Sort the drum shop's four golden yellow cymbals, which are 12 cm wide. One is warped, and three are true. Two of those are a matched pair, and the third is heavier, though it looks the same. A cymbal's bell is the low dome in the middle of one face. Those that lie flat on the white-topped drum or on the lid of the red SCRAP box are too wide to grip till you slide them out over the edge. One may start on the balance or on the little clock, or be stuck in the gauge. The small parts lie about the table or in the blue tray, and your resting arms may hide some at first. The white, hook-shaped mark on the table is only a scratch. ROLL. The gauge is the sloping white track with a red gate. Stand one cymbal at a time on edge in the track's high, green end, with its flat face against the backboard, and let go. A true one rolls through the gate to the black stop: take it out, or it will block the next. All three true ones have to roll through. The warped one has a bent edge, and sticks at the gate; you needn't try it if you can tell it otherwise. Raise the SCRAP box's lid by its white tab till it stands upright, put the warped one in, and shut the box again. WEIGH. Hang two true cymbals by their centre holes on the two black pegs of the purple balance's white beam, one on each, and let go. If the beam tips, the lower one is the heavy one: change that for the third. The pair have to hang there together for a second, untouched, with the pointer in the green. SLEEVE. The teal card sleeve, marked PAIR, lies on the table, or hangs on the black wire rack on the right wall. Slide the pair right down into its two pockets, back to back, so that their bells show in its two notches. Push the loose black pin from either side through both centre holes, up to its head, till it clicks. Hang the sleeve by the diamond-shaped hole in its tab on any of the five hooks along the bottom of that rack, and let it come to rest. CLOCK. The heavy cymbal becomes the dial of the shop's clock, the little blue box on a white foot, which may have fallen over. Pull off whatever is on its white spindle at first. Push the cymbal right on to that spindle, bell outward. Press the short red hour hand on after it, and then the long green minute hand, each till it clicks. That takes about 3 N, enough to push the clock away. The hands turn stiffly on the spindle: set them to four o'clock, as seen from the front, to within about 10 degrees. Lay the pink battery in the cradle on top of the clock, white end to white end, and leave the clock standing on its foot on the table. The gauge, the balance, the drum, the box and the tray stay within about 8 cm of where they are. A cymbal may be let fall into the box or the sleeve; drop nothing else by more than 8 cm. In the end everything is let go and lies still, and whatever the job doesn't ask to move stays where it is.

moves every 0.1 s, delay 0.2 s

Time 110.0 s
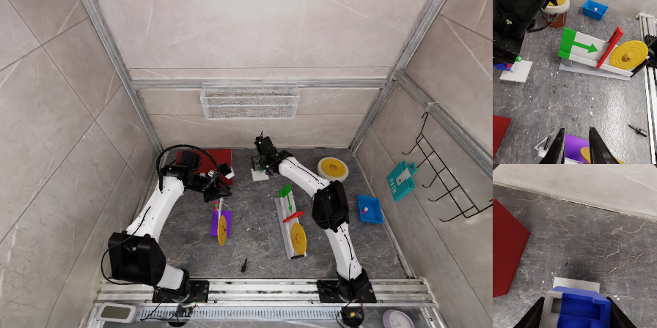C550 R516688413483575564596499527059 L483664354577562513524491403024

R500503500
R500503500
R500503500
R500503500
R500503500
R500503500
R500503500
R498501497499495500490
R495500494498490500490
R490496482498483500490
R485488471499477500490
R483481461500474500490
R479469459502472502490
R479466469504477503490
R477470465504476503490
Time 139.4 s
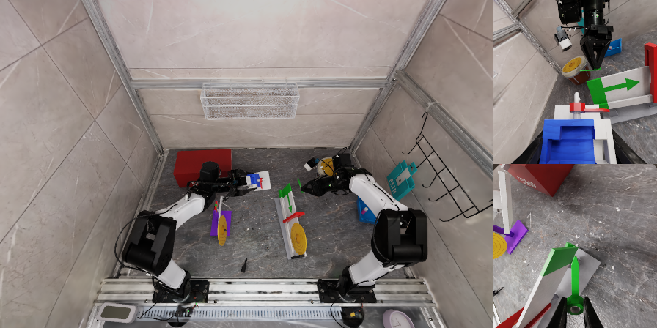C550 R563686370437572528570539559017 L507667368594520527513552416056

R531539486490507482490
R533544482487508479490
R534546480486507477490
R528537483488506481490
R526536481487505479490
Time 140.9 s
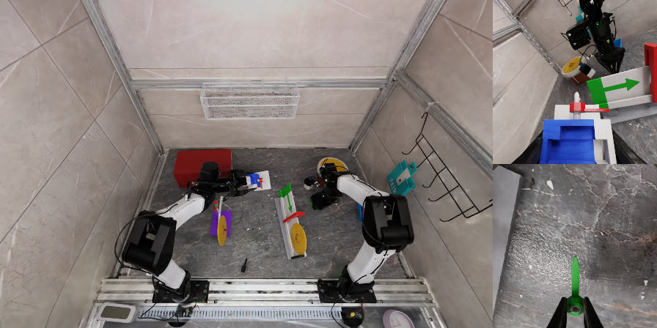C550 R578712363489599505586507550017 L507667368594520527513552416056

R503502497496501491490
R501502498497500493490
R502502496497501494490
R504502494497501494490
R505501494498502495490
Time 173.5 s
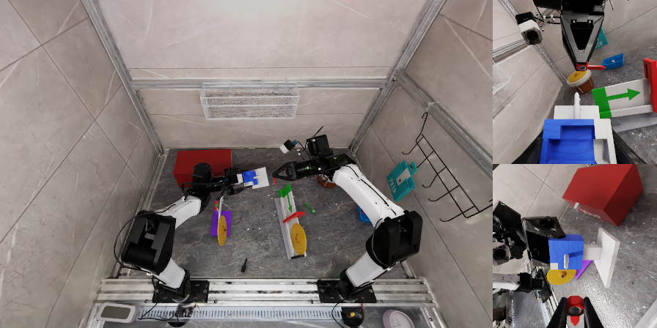C550 R528655366416553516552565555017 L503662368596508525518550415056

R542541492500508483490
R533535494499507486490
R532534493498507486490
R533536491497507485490
R539541488495508484490
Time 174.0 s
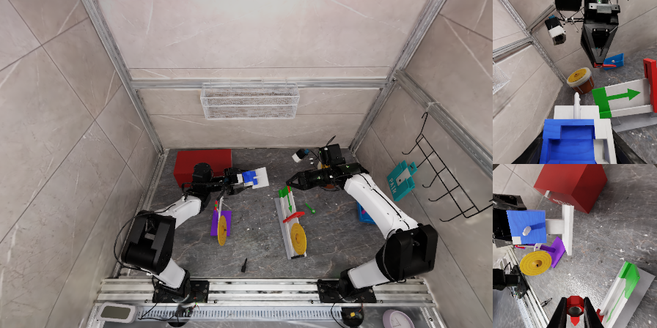C550 R541664363427564525565554553017 L503662368596508525518550415056

R533535490495507486490
R532536489495507486490
R533538486494506485490
R537543483493507484490
R531535486494506486490
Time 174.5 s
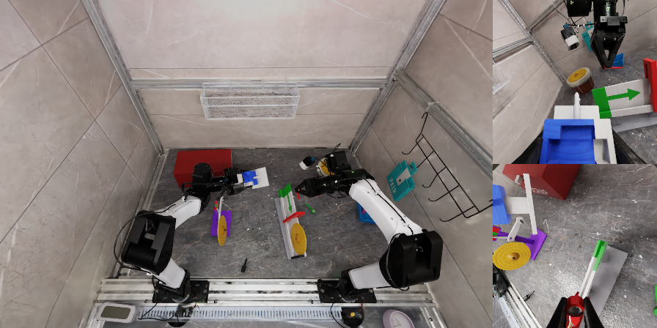C550 R552673361438573528575546547017 L503662368596508525518550415056

R530536484493506486490
R531537482493506485490
R536542478491507483490
R530535481492506485490
R529535479492506485490
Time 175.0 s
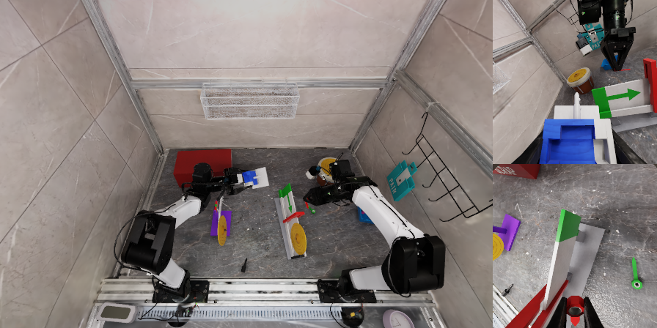C550 R563685355452584527585537538017 L503662368596508525518550415056

R530536475491506484490
R534541470489507483490
R528533477491506485490
R526534473490505485490
R525534469490505483490
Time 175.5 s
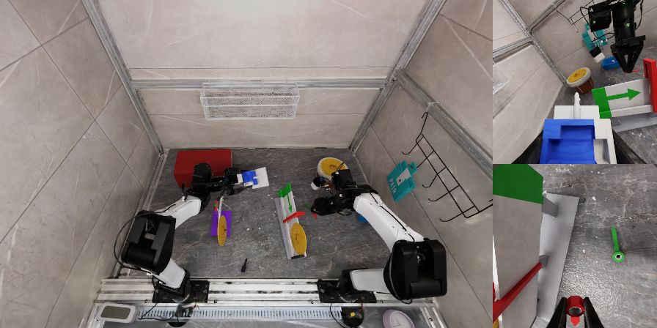C550 R572695348466592522592526530017 L503662368596508525518550415056

R527539463488506482490
R522530471491505485490
R518527470491505485490
R514524470491504486490
R513525467490505486490
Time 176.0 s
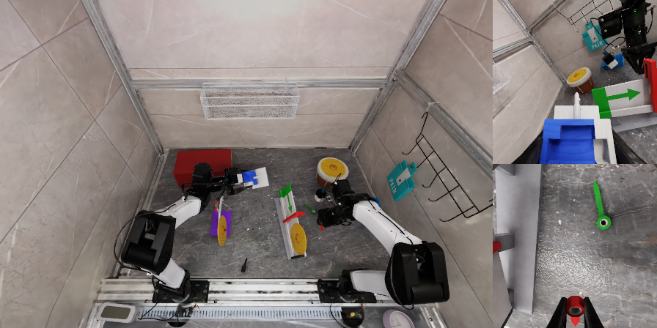C550 R578704340481597515595515526017 L503662368596508525518550415056

R513523469490505486490
R513519473492505488490
R509516475493503490490
R507514477493502491490
R505514478493501492490
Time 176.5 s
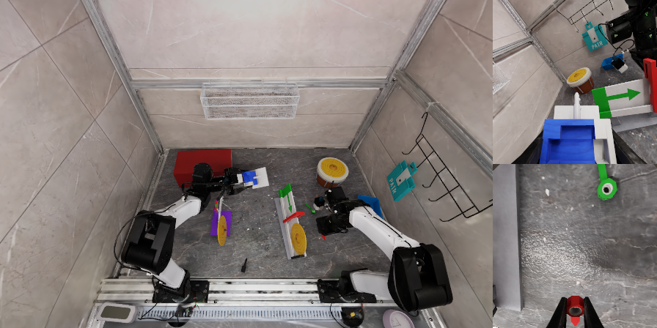C550 R579709333489599510597508524017 L503662368596508525518550415056

R505513478493501492490
R506513478494501493490
R506512478494500493490
R506512479494500493490
R506511481494501493490
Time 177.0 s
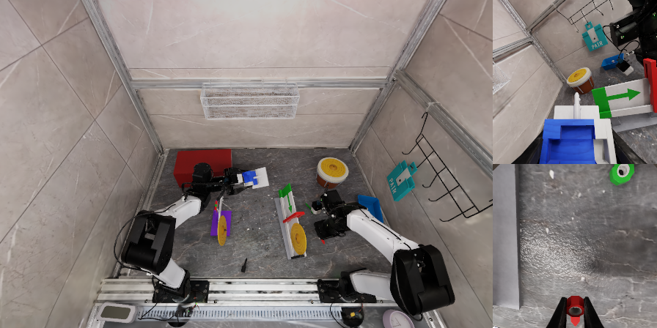C550 R577711329492599508596505527018 L503662368596508525518550415056

R508511483494502493490
R510510485494503494490
R510510485495503494490
R510510485495503494490
R510510485495503494490
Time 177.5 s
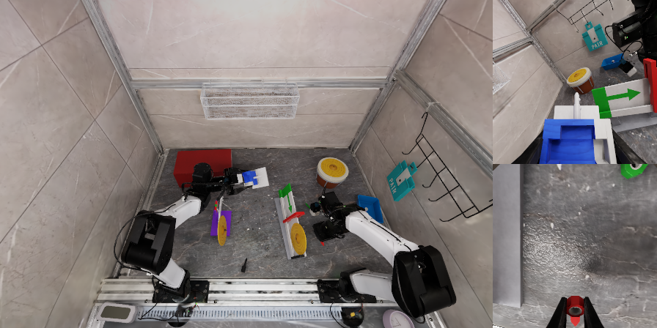C550 R576712328493600507596505529018 L503662368596508525518550415056

R508507489496502495490
R505503494497501496490
R503501497
R502501498
R501501499
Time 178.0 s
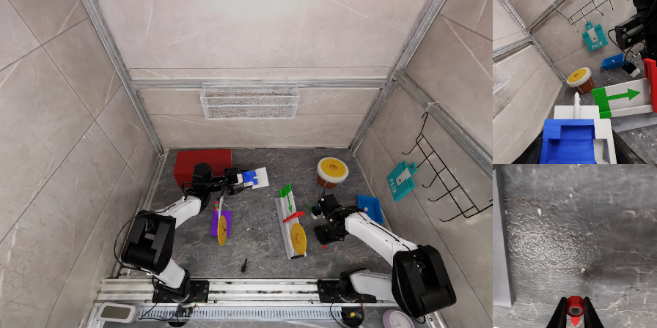C550 R579714325498600503596501527018 L503662368596508525518550415056

hold
hold
hold
hold
hold
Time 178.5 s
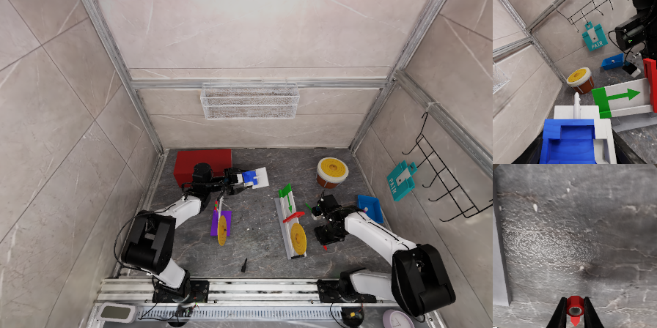C550 R579714324499600502596500526018 L503662368596508525518550415056

R499501502501500501490
R498502504502500501490
R498505505
R498509505
R499513503
R499514502502501500490
R499513502
R499511502501501500490
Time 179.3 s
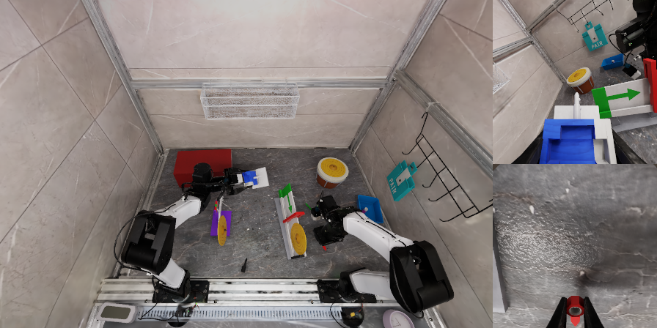C550 R579717324499600502596500526018 L503662368596508525518550415056

R499508502
R499506501
R499504501
R499502501
R499501502
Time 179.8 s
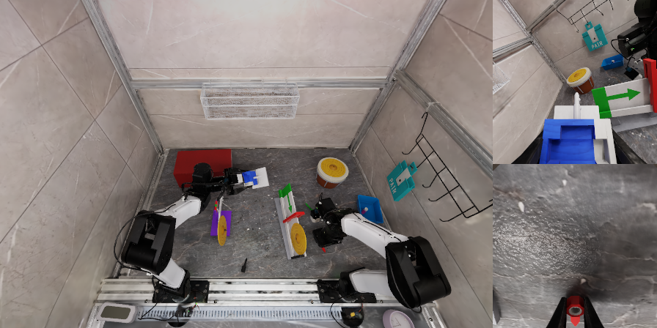C550 R579720324500600501597500526018 L503662368596508525518550415056

R499501502
R499501502
hold
R500500501501500500517
R500500501501500500517
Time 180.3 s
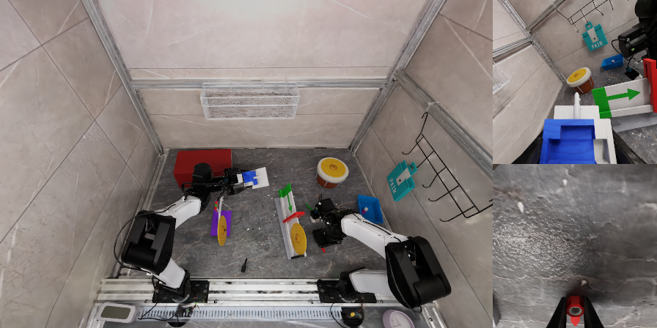C550 R579720324499600502597500526018 L503662368596508525518550415056

R500500501500500500515
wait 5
R501499498
R501499496498500499500
R502493493497500499500
R503488490496500499500
R502480494
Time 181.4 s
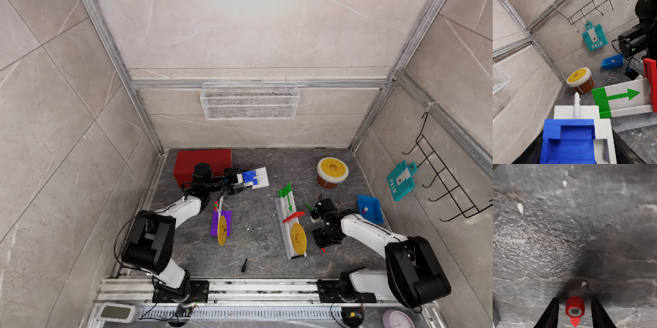C550 R579720324500600501597500525033 L503662368596508525518550415056

R500473501500500500500
R499475505502500501500
R499480505503500501500
R500488502
R500492501
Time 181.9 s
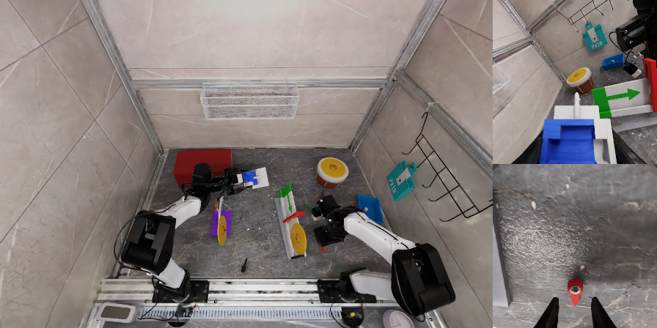C550 R579714324500600502597500525033 L503662368596508525518550415056

R500494501
R500495501
R500495502
R499495502
R500495502
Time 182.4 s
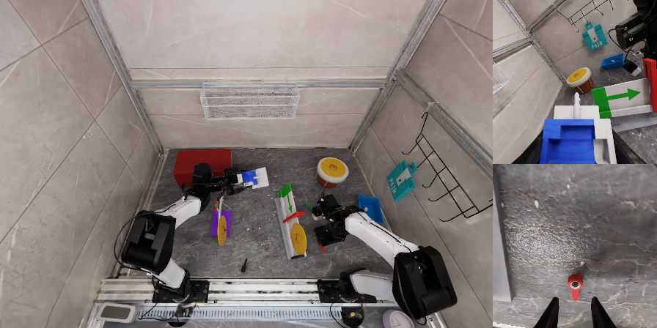C550 R579713324500600502597500525033 L503662368596508525518550415056

R500497501
hold
hold
hold
hold
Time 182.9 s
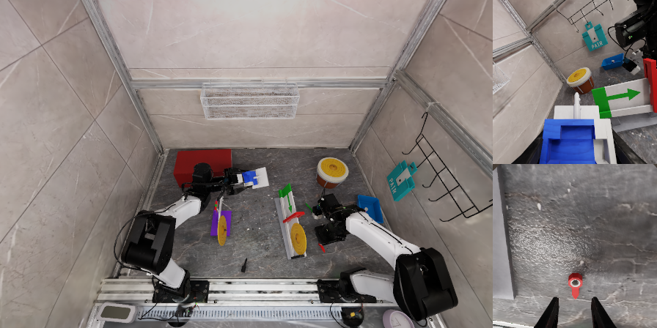C550 R579711324499600502597500525033 L503662368596508525518550415056

R503498500501495498500
R506496500501490497500
R511490500505484496500
R514485501508479495500
R515482502511476494500
R515482501511475492500
R513484500510474491500
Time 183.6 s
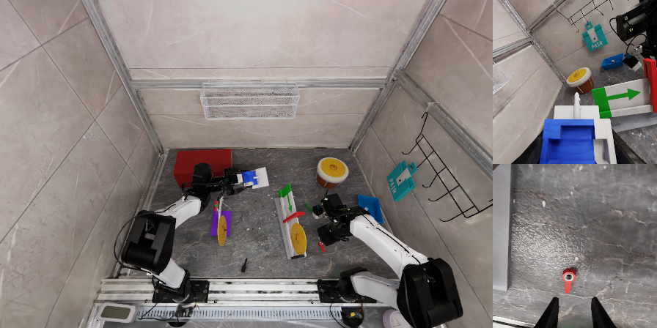C550 R582706325501599512591494540033 L503662368596508525518550415056

R511486499509474490500
R508488499509475489500
R506488499509475489500
R504490499508475488500
R501491499508474488500
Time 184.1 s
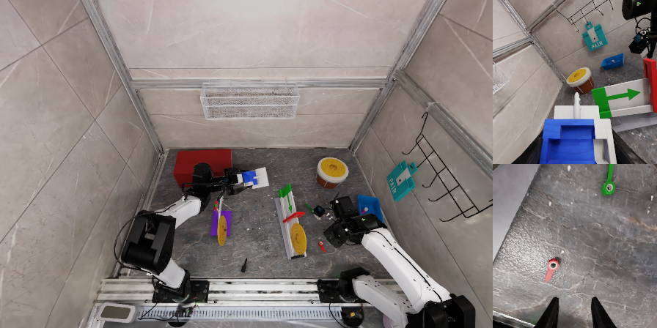C550 R585698326505596529575477562033 L503662368596508525518550415056

R498492499507475487500
R497492500507475487500
R495493499507476486500
R495493500508476486500
R492492500508476486500
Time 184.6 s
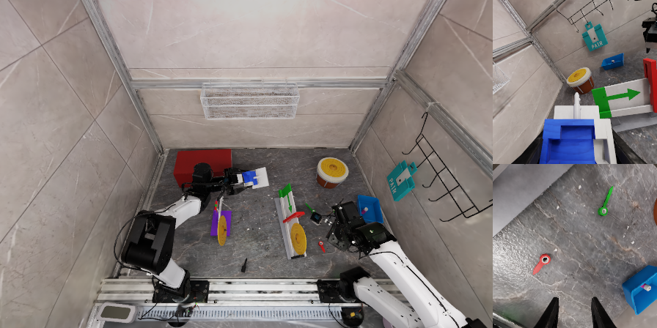C550 R583692325506590543549460578033 L503662368596508525518550415056

R492493500507477486500
R490494500507477485500
R489493500507477485500
R488491500507477485500
R488490500508478486500
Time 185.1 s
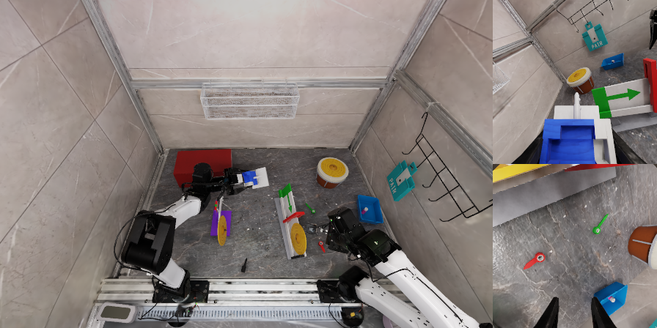C550 R578688324502584554516446583033 L503662368596508525518550415056

R487489500508478486500
R485487501509477487500
R484486500509477486500
R484486500509477486500
R484487499509477486500
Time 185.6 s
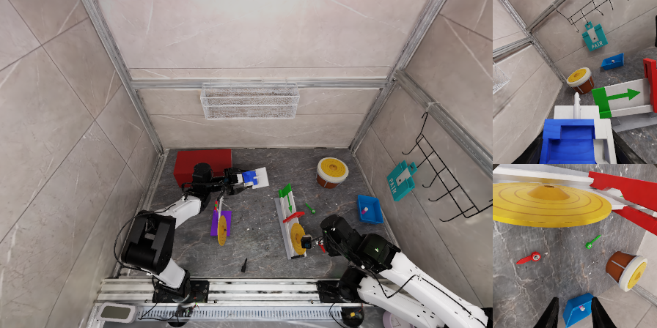C550 R572685322498580560481440578033 L503662368596508525518550415056

R485488498509478486500
R485489497509478486500
R485489496509478486500
R486490496509478486500
R486491496509478485500
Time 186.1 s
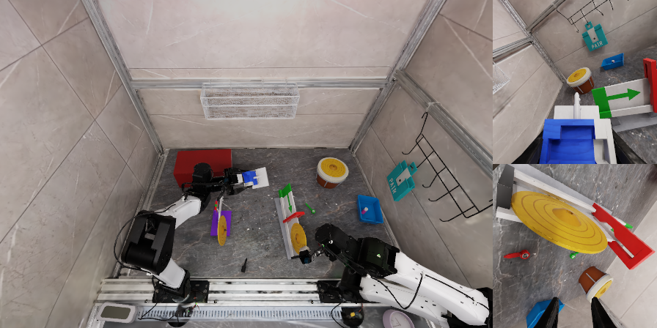C550 R565681319489575565449439561033 L503662368596508525518550415056

R487492495509478485500
R487493495510479484500
R488495494510479484500
R489497494511480484500
R491499494511480484500
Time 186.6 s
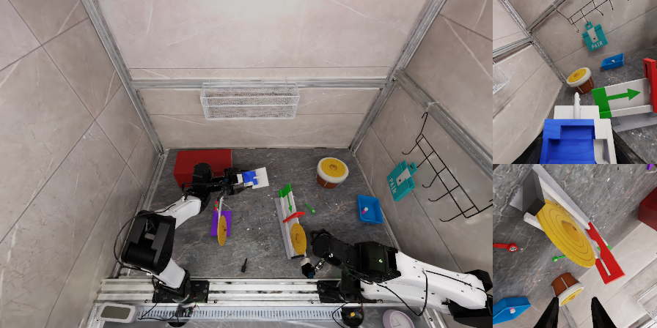C550 R560679316482572567426445539033 L503662368596508525518550415056

R492502494511481484500
R494507494512481482500
R495512494512482481500
R496518494512484481500
R497518496511487483500
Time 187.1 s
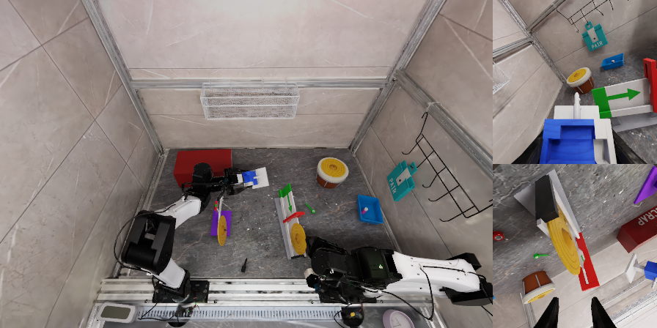C550 R556678312474568569411455511033 L503662368596508525518550415056

R498517498510490486500
R500512500508493490500
R500510500506495492500
R499510500505495493500
R499512499505495492500
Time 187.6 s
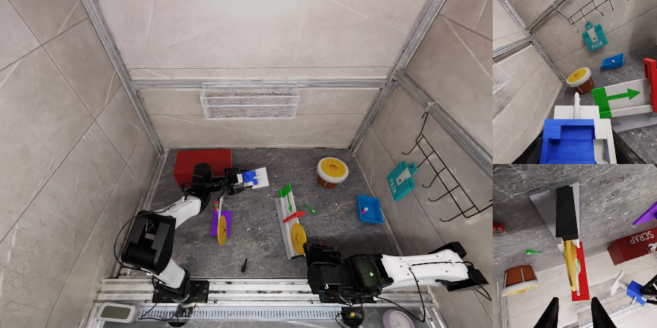C550 R555683309474566571405470493034 L503662368596508525518550415056

R500514499505495492500
R499512499505496493500
R500509500504497495500
R500506501504498496500
R500505502503499497500
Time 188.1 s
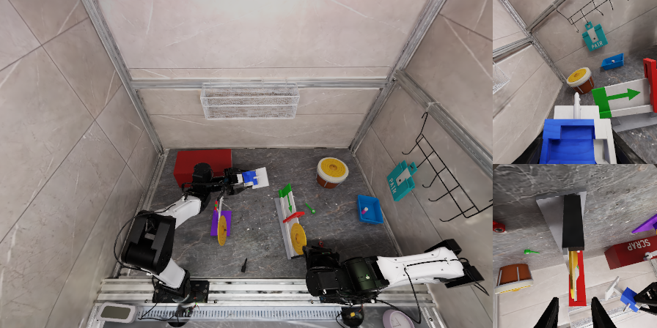C550 R554686308475566571404477487034 L503662368596508525518550415056

R500505502503499497500
R500505502503499497500
R500505503503500497500
R501504502503500498500
R500502502
hold
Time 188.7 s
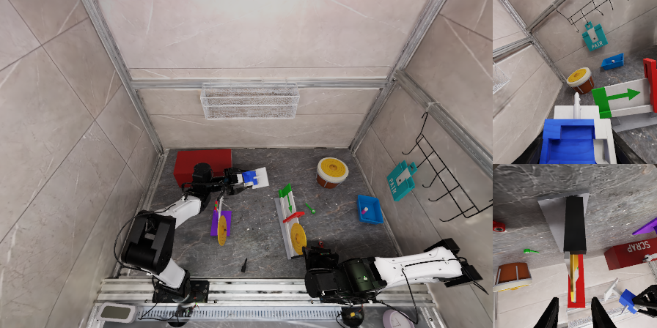C550 R554687308476565572403479486034 L503662368596508525518550415056

hold
hold
hold
hold
R499501500
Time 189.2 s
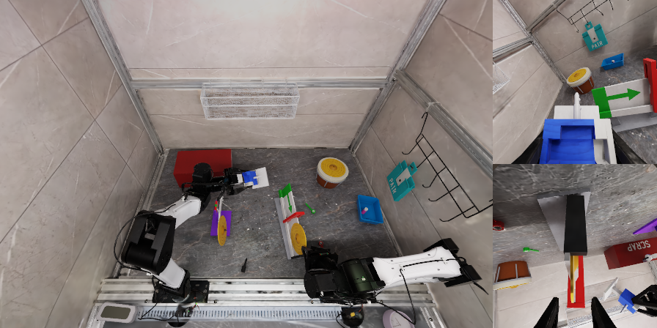C550 R554687308476564573403479486034 L503662368596508525518550415056

R497501500499499501500
R496504502
R496506503499498501500
R496508505
R495508505
R494508505498498501500
R492508504498498502500
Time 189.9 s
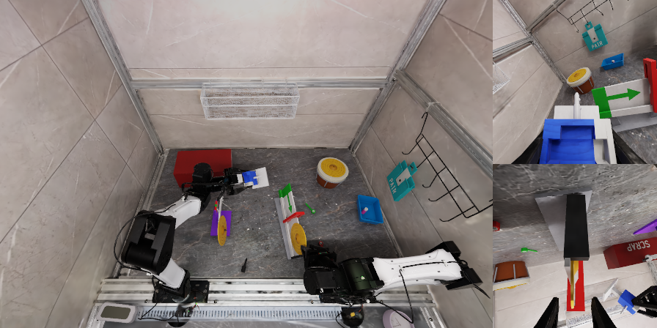C550 R554689310475563574403479485034 L503662368596508525518550415056

R493508504497498502500
R493508505497499502500
R495507504497499502500
R496506502497499501500
R496504500497499501500
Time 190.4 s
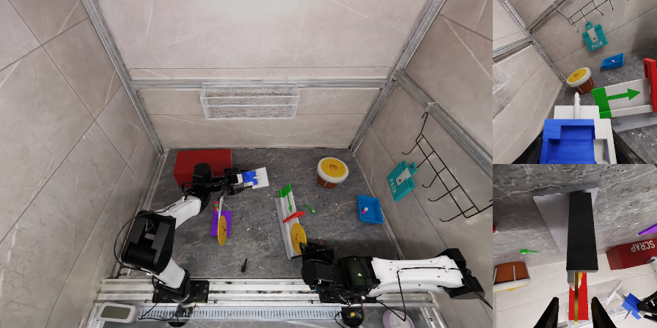C550 R554692314477562575403480486034 L503662368596508525518550415056

R496503499497499501500
R496503498497499502500
R497503497497499501500
R497503497497499501500
R497503497497499501500
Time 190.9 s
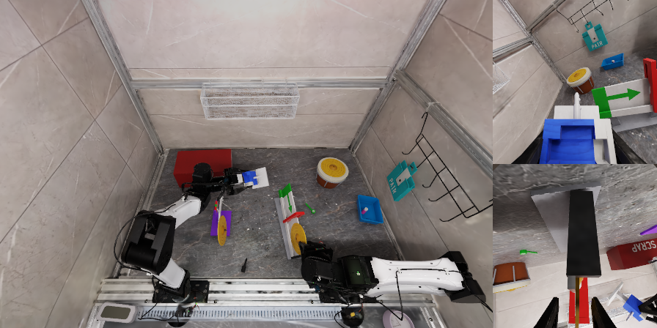C550 R554692314476562575403480486034 L503662368596508525518550415056

R497502498497499501466
R498501498498499501466
R499501499499500501487
hold
hold
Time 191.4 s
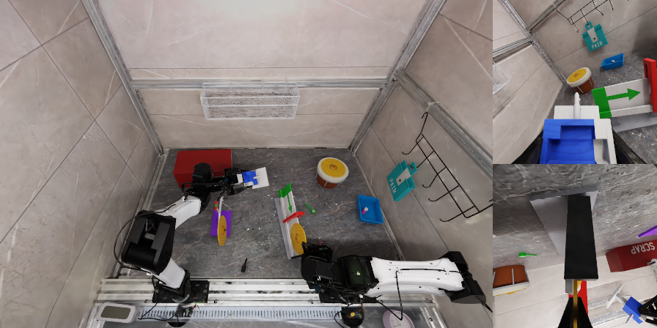C550 R553693314475563573403479486003 L503662368596508525518550415056

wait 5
R501500500
R502500500499501499498
R503497499
R503494498
R506490497499500497498
R508486496499501496498
R509476494498501495498
R510470492497500494498
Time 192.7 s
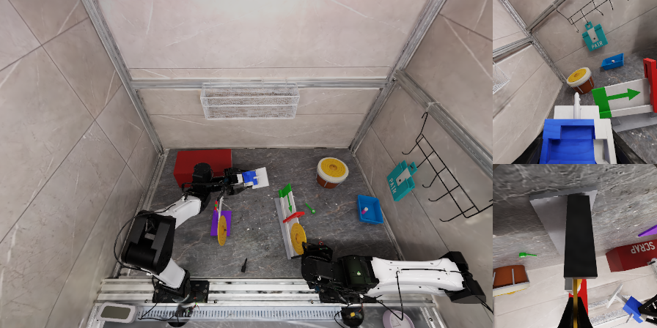C550 R553692314475564573403479486003 L503662368596508525518550415056

R512461492497500494498
R514456491496499494498
R513453493497499497498
R511451496499500500498
R508461498501500501498
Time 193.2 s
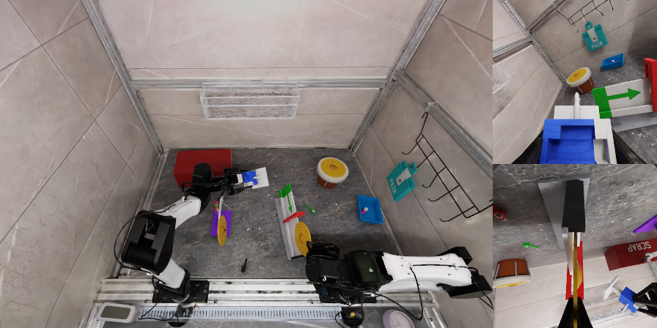C550 R555678310476569568403480486003 L503662368596508525518550415056

R505470500502500501498
R505482502503501500498
R504487503503501499498
R503489503504501500498
R501489503504501501498
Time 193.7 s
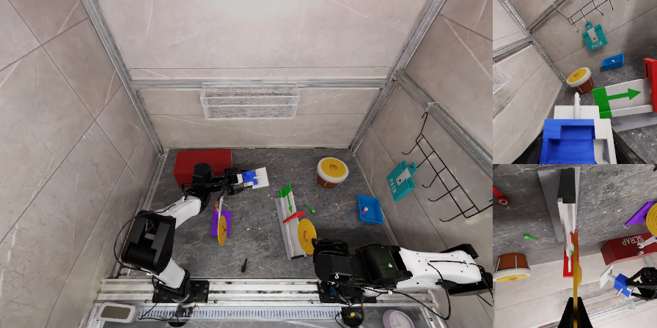C550 R556670309474570567404478486003 L503662368596508525518550415056

R501488504504501501498
R501488505504501501498
R501489505504501501498
R502492505504501500498
R502495504503501499498
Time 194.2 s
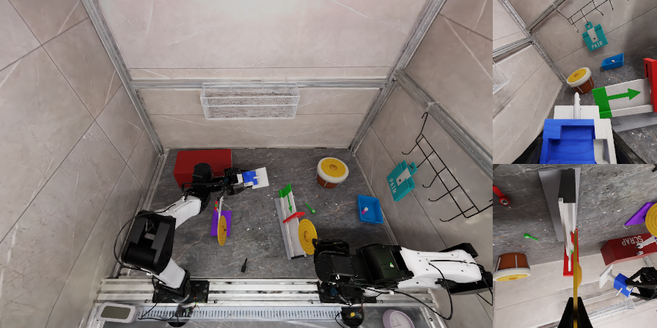C550 R556668308473570567404477485003 L503662368596508525518550415056

R502497503
R501498502
hold
hold
hold
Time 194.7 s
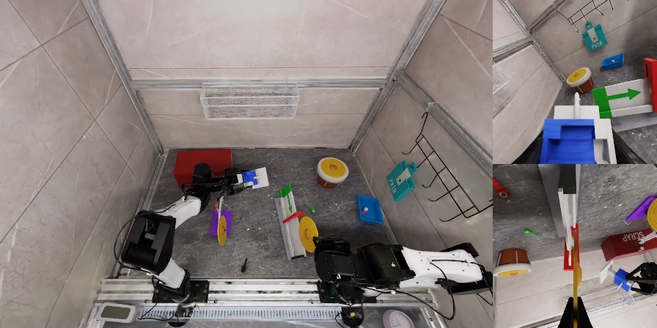C550 R556667309474568569404478486003 L503662368596508525518550415056

L501496499495497498490
L502493498490494496490
L503485490485489493490
L504474481483486489490
L503467476484483486490
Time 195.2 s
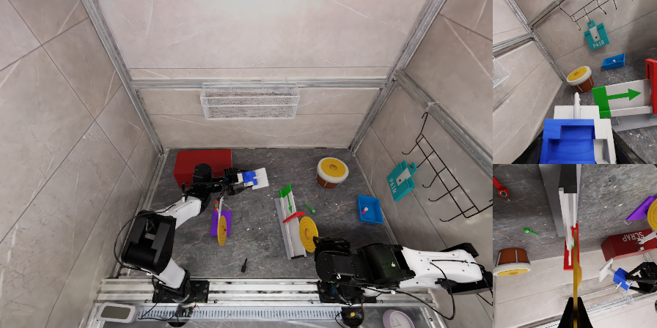C550 R556667309474568569403478485003 L503664368595509529523542412056

L500467478485481484490
L497476483483479483490
L495484487482478483490
L494486491482477482490
L492486493484476481490
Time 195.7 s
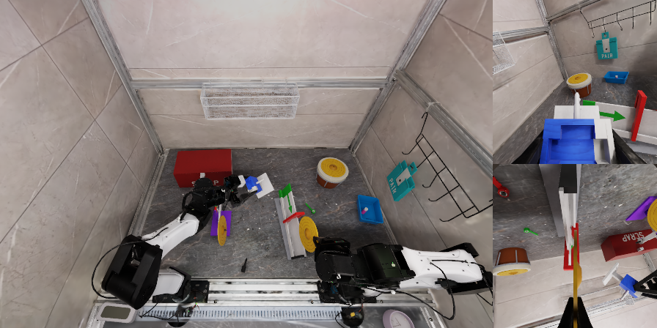C550 R556667309474568569403479485003 L505657357591504542541522411056

R496496500499502502498 L490486496485476480490
R492491501498504503498 L488487497486476480490
R483481504496506506498 L487487500487477480490
R477475506494508508498 L487488501489478481490
R475474506492508509498 L487487503491481482490
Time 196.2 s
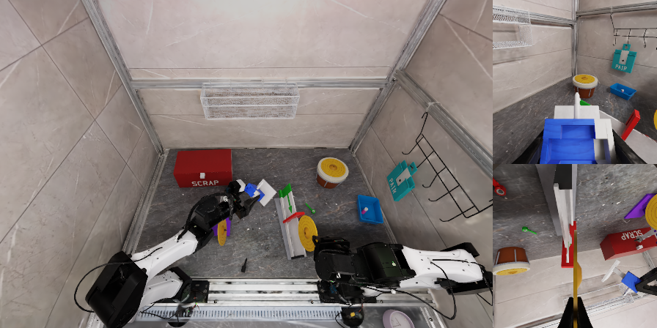C550 R554663310475568569404477487003 L506658350577503563563492423056

R472474507490507512498 L487489503493482482490
R471475508489507513498 L488489502493483482490
R470474509488507515498 L489489500494483482490
R468474511487506517498 L489490500493483481490
R467475514485507519498 L488493502492482480490
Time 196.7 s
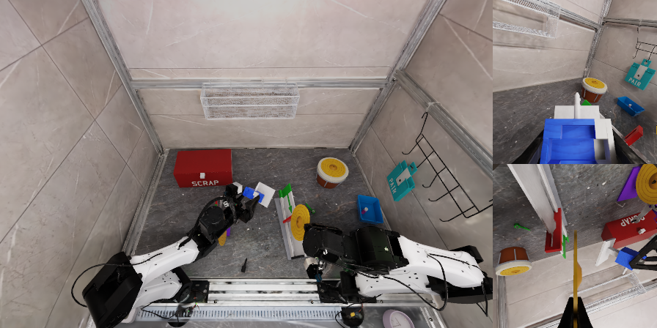C550 R545651316476570567406466502003 L505660349565503576574473438056

R472481511487505517498 L489494503493484482490
R470483513485504518498 L489499504492483481490
R469483516484504520498 L489503504491482480490
R474486513486503518498 L490502504493485483490
R471487514485502520498 L490504505492484481490
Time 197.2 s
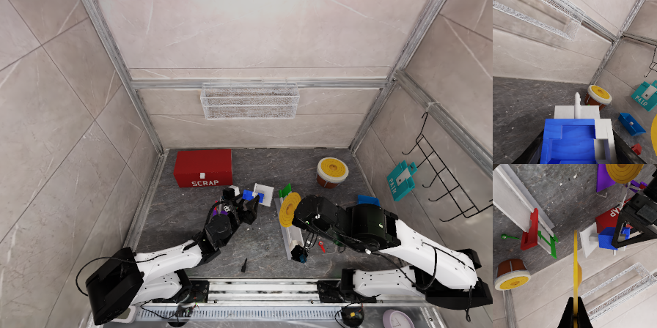C550 R537641324472575560414452519003 L504662349551502586577455455056

R470487516483502522498 L489506506492482479490
R466485524481503525498 L491511506491480477490
R465486528480503526498 L491513507490479476490
R463490526479501527498 L489510509492478474490
R463490526479500528498 L489506510494476472490
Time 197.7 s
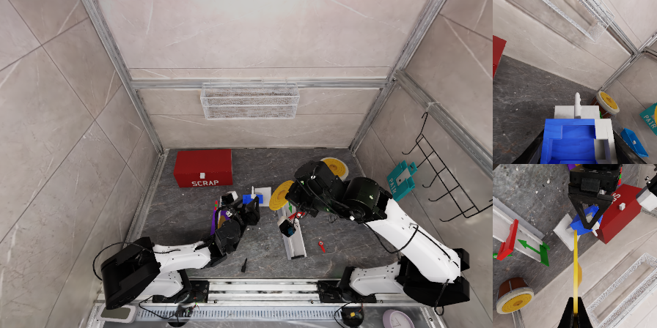C550 R531636336463577551428441537003 L504671350535508593575439477056

R463493525479499528498 L493502508498478473490
R463494525478498528498 L496501504501480475490
R463497525478497528498 L499500499502486481490
R463499525478496528498 L502499496502491487490
R464504523477495527498 L501493497502494490490
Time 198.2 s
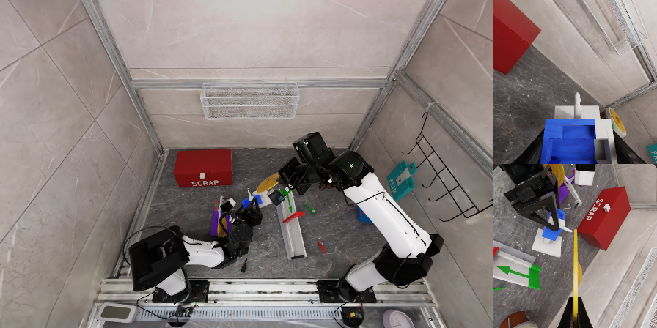C550 R524637351448577536447437557003 L503680352516509598564423497056

R464507521477494527498 L501490499502495492490
R465512518476493526498 L499491501502496493490
R466516515476492525498 L500492501502497495490
R468520510476491522498 L500494500501498496490
R469523506477490521498 L500495500501498497490
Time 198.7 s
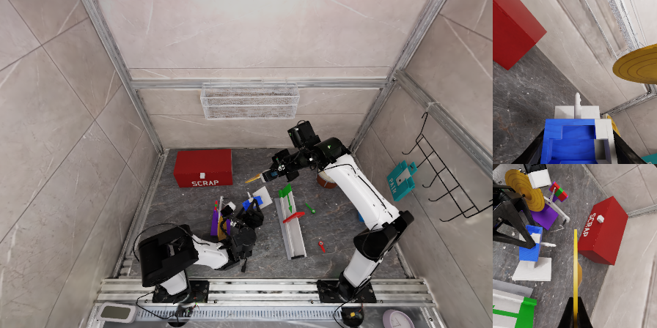C550 R517647363433572517460445573003 L503679351513507599559420498056

R474516500481490518498 L501495500501498497490
R478516495483491515498 L501496500
R481516492484492513498
R483517491484493512498
R485520491484493510498
